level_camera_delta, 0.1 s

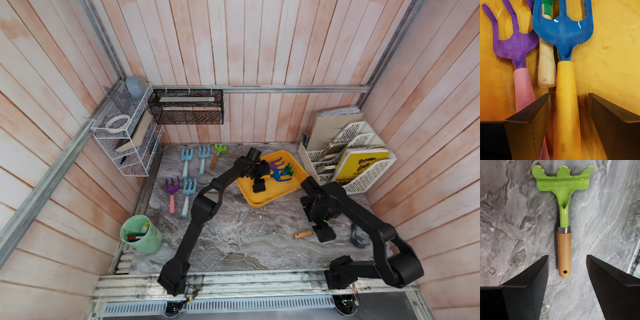R 304 802 305, 6 100 -8, 20 -9 -98, 36. L 122 869 590, 52 81 28, 12 25 -96, 38. Camera 892, 0 77 63, 100 0 0

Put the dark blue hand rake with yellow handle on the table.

R500500500500500500501 L501502502501499499499
